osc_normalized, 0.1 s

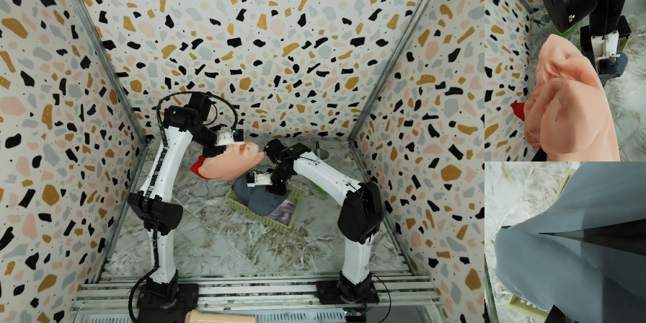R 325 -50 135, 0 29 -96, 100 -2 -1, 5. L 395 102 306, 24 -54 -81, -95 3 -30, 12. Camera -125 62 875, 64 -2 -77, -2 -100 0

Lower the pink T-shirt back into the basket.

[-0.009, 0.000, -0.002, -0.018, -0.004, 0.001, 1.00, 0.000, -0.011, -0.002, 0.000, 0.000, 0.000, 1.00]
